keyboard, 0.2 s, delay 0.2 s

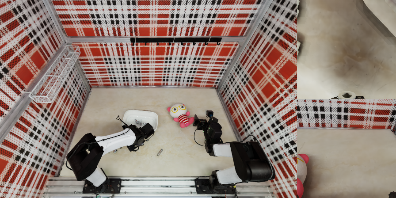R 358 770 492, 7 22 97, 100 -4 -6, 87. L -98 838 339, -23 93 28, 79 1 61, 16. Camera 886, 0 77 64, 100 0 0

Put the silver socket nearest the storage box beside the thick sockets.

L> a45 f8 s1 k1 e9 x16
